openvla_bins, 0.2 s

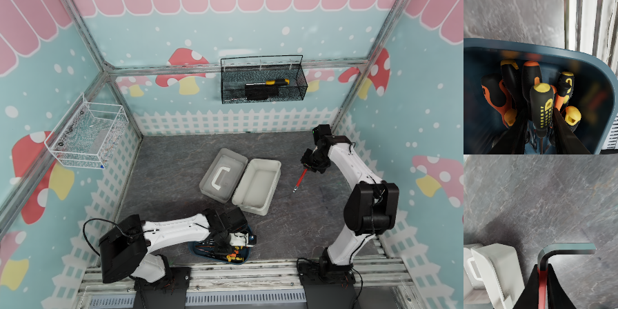R 336 57 901, -4 38 92, 83 52 -18, 11. L -10 356 795, 21 62 75, -8 78 -62, 38. Camera 890, -1 -62 -79

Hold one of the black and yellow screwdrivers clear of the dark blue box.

128 128 128 128 128 128 0 129 128 128 128 129 128 99
